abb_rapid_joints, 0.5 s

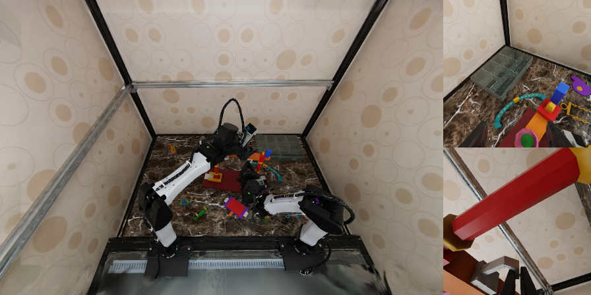R joints 59 96 38 62 63 118, 329 -71 228, 99 -11 2, 8 52 -85, 3. L joints -42 97 97 -25 14 9, 350 -74 344, 46 -78 -43, -86 -50 -3, 55. Camera -126 71 897, 65 -2 -76, -2 -100 0
T_ROB_R: MoveAbsJ [58.5,95.7,37.9,61.5,63.3,118.0], vmax, fine, tool0;
T_ROB_R: g_MoveTo 3.5;
T_ROB_L: MoveAbsJ [-41.5,96.9,96.6,-25.4,14.3,9.3], vmax, fine, tool0;
T_ROB_L: g_MoveTo 55.2;

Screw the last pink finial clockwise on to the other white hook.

T_ROB_R: MoveAbsJ [58.2,95.6,38.0,60.5,63.2,118.4], vmax, fine, tool0;
T_ROB_R: g_MoveTo 0.0;
T_ROB_L: MoveAbsJ [-53.7,99.3,99.9,-30.0,-26.8,-13.2], vmax, fine, tool0;
T_ROB_L: g_MoveTo 56.4;
